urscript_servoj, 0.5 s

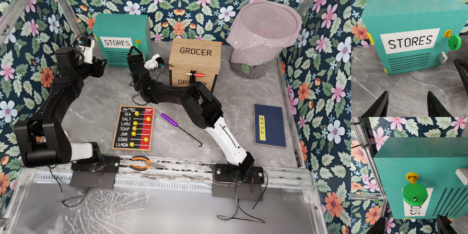R joints 56 137 102 36 39 89, 455 179 201, 95 30 -1, 0 -1 -100, 61. L joints 11 70 46 -2 21 8, 390 318 218, 88 -19 -44, -21 -98 0, 49. Camera -197 -49 878, 46 3 -89, 7 -100 0
servoj([0.9723, 2.3952, 1.7790, 0.6339, 0.6786, 1.5571]) # right
rq_move(88) # right
servoj([0.1854, 1.2167, 0.8053, -0.0433, 0.3686, 0.1473]) # left
rq_move(122) # left

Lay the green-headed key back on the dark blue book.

servoj([0.9150, 2.4542, 1.8772, 0.5830, 0.6171, 1.5563]) # right
rq_move(87) # right
rq_move(120) # left
